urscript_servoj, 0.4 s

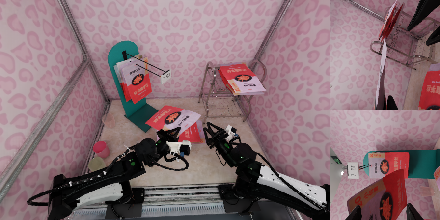R joints 54 35 21 23 26 88, 226 -124 308, 88 46 13, 10 9 -99, 50. L joints -66 49 39 13 -21 65, 191 25 350, 71 -70 3, -29 -34 -90, 5. Camera -145 95 870, 66 -2 -75, -3 -100 0
servoj([0.9416, 0.6112, 0.3652, 0.4041, 0.4528, 1.5334]) # right
rq_move(120) # right
servoj([-1.1578, 0.8613, 0.6843, 0.2291, -0.3733, 1.1425]) # left
rq_move(241) # left

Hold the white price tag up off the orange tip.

servoj([0.8345, 0.8364, 0.4204, 0.6277, 0.2766, 1.5279]) # right
servoj([-1.0477, 0.6880, 0.8040, -0.0886, -0.2720, 0.7752]) # left
rq_move(252) # left
